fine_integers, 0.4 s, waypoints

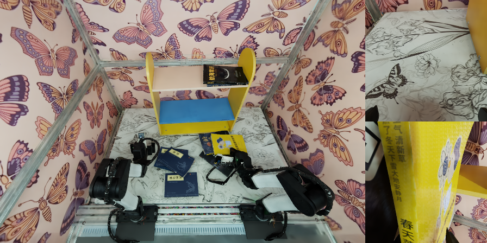R 314 -220 58, 88 3 -47, 47 -4 88, 37. L 374 318 79, 90 16 -40, 13 -99 -11, 94. Camera -126 66 883, 64 1 -77, -1 -100 -2
31363,-21988,5815,15857,15548,9807,3681,37351,31832,7909,-25031,-728,-16189,9360

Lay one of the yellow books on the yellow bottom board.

31709,-21651,6213,15611,15568,9882,0,37364,31838,7933,-25022,-732,-16199,9360
